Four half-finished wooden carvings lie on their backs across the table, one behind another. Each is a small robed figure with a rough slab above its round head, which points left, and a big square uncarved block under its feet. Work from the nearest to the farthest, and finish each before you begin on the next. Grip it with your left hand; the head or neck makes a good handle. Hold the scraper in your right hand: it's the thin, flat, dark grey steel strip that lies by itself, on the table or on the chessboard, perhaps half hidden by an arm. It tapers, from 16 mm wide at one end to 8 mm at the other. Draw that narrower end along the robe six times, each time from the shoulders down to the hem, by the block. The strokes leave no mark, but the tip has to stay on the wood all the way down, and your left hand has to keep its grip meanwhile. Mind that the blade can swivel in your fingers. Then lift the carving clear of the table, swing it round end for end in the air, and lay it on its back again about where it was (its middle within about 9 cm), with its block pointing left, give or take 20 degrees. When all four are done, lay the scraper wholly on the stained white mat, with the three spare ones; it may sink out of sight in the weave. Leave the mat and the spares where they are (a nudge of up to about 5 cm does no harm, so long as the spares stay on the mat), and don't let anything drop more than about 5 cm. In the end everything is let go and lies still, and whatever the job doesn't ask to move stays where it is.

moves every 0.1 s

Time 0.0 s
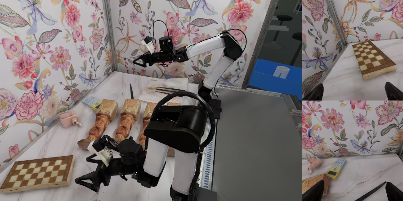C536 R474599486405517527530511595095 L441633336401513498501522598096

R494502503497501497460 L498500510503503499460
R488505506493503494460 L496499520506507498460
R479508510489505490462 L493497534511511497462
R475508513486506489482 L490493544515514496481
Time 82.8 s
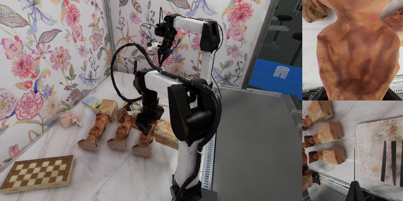C536 R508609489462586465535548581002 L495629383502600498552501586078

L509499516499531502490
L511499515499531503490
L512500513499531503490
L512500512498531503490
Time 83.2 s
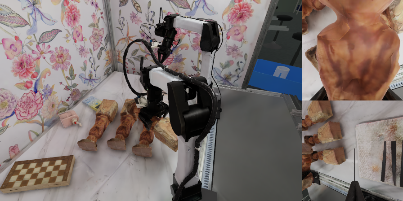C536 R508609489462586465535548581002 L500629390501600498575501567078

L511500513498531503490
L512500513498530503490
L514499511498530504490
L516499510498530504490
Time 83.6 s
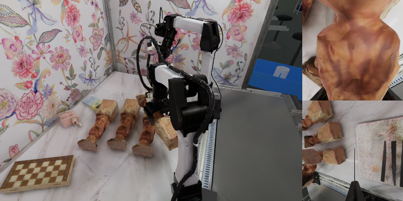C536 R508609489462586465535548581002 L505629396500600499591501542078

L516500510498531504490
L517500510498531504490
L517501509498530504490
L518501508498530505490
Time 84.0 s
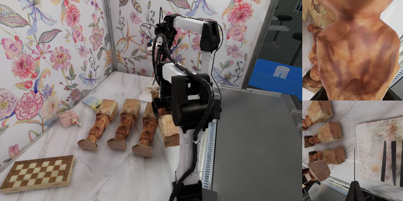C536 R508609489462586465535548581002 L513629401499600499599501514078

L519500508498530505490
L518503508498529505490
L517505508498528506490
L512517505498523506490
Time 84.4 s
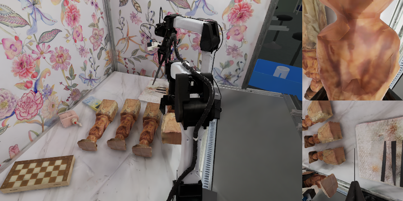C536 R508609489462586465535548581002 L522631405498600499599501486078

L507527504499519506490
L500538503500512505490
L495545499499507505490
L493544497498504505490
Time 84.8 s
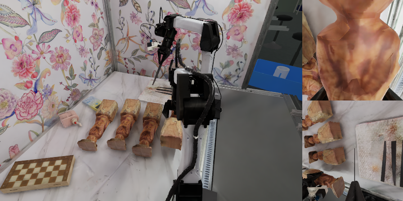C536 R508609489462586465535548581002 L525641406498600498597502475078

L492537499499503505490
L493529500501503505490
L493523500501502505490
L493520497500502505490
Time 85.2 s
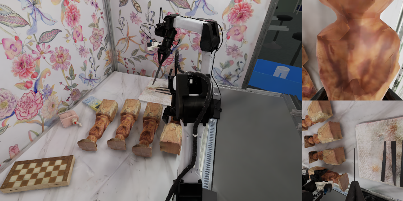C536 R508609489462586465535548581002 L525649407498600500597502474078

L493519495499502505490
L493515494499502505490
L493514492498502505490
L493514493498502505490
